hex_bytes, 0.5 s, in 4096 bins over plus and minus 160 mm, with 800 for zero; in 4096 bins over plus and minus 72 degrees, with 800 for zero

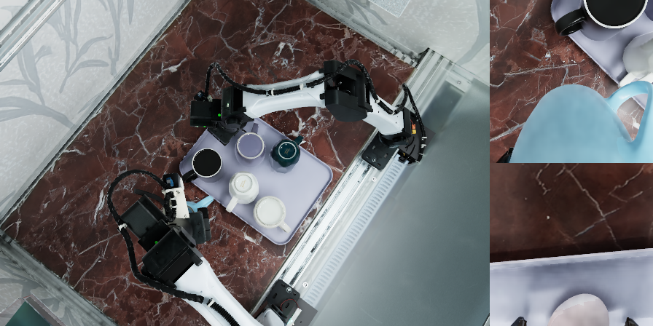R -59 1018 313, -11 99 13, 66 -2 75, 60. L -142 825 41, -3 95 32, 99 -1 14, 75. Camera 1040, -1 98 20, 100 1 0

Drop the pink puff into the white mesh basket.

7D880F8147F17F27FD5C880B7FB7F680580380560C
